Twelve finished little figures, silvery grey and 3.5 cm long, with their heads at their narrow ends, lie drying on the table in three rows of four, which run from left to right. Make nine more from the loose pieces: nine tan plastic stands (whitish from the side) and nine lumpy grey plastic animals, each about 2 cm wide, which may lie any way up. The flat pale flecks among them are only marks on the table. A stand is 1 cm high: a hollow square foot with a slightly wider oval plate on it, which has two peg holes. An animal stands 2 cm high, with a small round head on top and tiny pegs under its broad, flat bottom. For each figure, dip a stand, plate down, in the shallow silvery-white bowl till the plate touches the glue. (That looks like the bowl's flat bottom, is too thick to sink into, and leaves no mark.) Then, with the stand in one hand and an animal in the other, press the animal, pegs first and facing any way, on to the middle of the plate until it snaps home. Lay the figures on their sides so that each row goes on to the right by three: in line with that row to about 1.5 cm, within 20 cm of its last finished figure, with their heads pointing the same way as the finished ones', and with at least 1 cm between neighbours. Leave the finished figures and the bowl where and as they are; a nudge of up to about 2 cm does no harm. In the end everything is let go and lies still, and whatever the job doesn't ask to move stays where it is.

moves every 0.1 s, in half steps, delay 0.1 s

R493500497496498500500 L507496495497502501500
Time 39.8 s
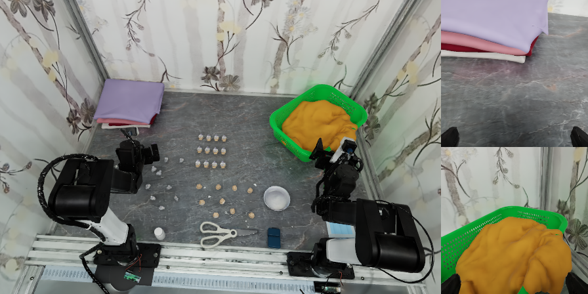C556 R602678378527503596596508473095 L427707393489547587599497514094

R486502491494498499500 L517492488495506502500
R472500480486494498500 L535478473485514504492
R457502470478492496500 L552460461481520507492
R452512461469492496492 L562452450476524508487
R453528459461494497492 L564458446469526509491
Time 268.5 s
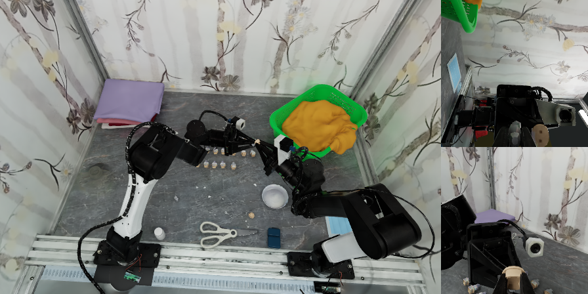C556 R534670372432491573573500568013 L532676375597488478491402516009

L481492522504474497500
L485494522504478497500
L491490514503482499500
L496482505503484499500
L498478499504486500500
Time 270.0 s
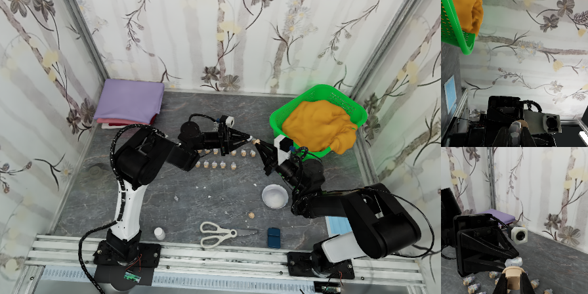C556 R534670372432491573573500568013 L528673378599487499487402514009

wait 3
L500496500
L503494499
L504488497
L505482494
L504480495
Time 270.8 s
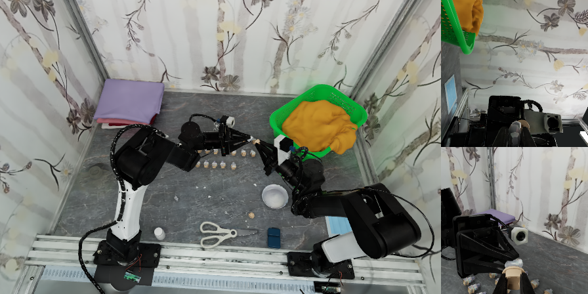C556 R534670372432491573573500568013 L528672377599487499488402514009

L504480495
L504488497
L506494496
L506496496
L504496495
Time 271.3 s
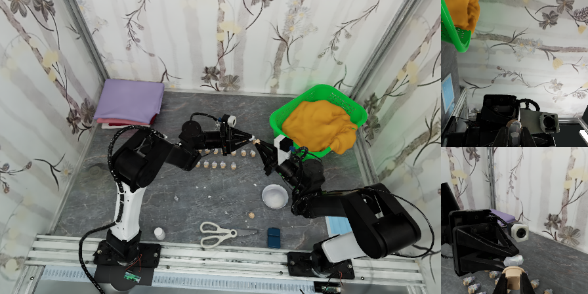C556 R534670372432491573573500568013 L529670376599487498487402513009

L503494499
L500494500
hold
hold
hold
L502496496
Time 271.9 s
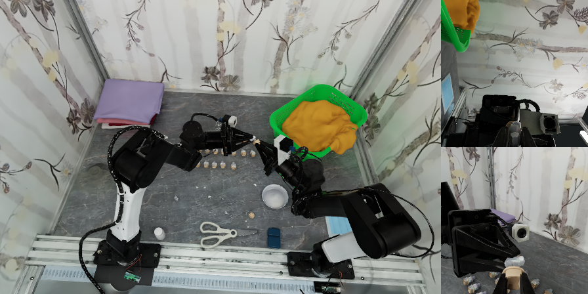C556 R534670372432491573573500568013 L530670376599487498487402513009

L503498495
L510500489
L512500484
L517498479
L518494476
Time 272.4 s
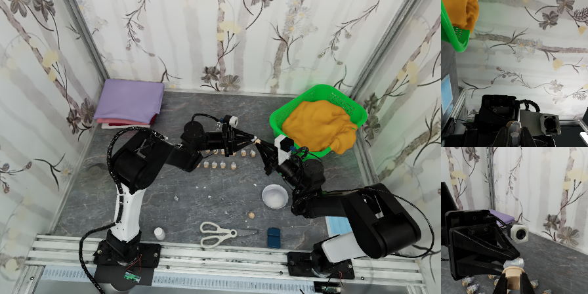C556 R535669372432490573573500568013 L531669375599487499487402513009

R498504499 L513496482
R496504498 L510496485
R498504499 L511496481
R498504499 L507496486
R498504499 L503498490
